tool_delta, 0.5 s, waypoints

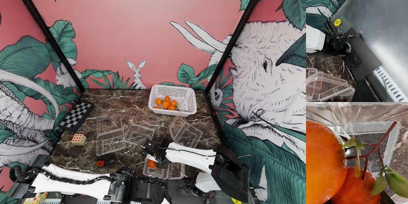R 73 763 181, 10 99 11, 23 -13 96, 53. L 73 628 5, 71 70 -11, -51 39 -77, 0. Camera 798, 1 77 64, 100 -1 0

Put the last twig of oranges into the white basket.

R497505455501500500496 L500500500
